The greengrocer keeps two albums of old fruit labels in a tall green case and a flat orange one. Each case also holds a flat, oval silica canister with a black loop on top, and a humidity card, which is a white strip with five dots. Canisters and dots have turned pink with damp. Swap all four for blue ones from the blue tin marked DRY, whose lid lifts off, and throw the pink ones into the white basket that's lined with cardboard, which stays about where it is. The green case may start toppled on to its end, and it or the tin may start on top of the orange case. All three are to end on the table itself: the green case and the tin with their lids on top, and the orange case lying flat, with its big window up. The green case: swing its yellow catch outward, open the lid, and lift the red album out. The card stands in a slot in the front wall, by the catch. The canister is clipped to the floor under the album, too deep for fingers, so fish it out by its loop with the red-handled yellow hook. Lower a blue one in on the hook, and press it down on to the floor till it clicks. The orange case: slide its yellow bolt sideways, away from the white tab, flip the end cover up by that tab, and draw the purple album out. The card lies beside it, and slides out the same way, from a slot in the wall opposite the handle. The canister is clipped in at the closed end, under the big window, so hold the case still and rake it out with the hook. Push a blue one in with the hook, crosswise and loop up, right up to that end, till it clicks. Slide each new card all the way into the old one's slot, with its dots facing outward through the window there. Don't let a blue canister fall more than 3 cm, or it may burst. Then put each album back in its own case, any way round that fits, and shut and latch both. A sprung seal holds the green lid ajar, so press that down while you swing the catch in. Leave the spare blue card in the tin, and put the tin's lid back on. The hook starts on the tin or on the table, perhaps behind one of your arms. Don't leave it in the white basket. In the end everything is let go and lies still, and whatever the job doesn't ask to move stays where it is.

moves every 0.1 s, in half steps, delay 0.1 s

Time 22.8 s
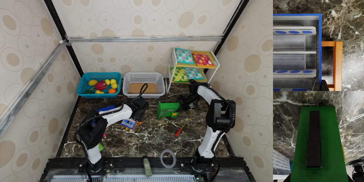C551 R576695368443582495509500400058 L508705354514594533592500461003

R494460505504502505490 L503460507
R489464509506502509490 L504464508505500496497
R488464511506502509490 L505464511508500496497
R488464511506502509490 L508464513508500496497
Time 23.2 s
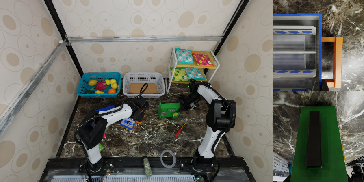C551 R577694367445583493509498400058 L507704353513594530592500461003

R488464511506502509490 L507464515508500496497
R486466513508502510490 L506466512508500496497
R484470516508502513490 L503474509508500496497
R484474516508502513490 L499482504
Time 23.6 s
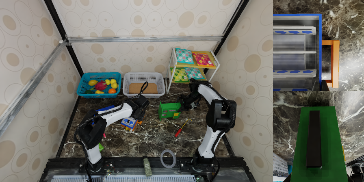C551 R577693366447584492510497401058 L508702354514594532592500460003

R484478513508502513490 L498486503
R483482507505502513490 L498492503
R487486505505502511490
R489488505504502508490
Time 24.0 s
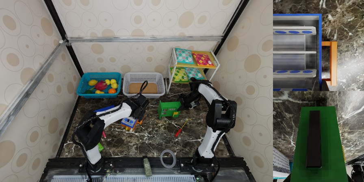C551 R576691368444583494509499400058 L508700354515593533592499460003

R494494505
R497498505
R499504504
R501504503
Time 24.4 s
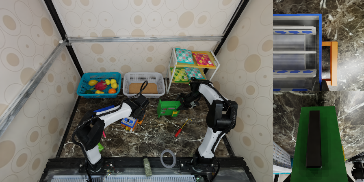C551 R575689368442581496508501400058 L508700354515593533592500460003

R501504503
R500504500
R501504498
R501504498
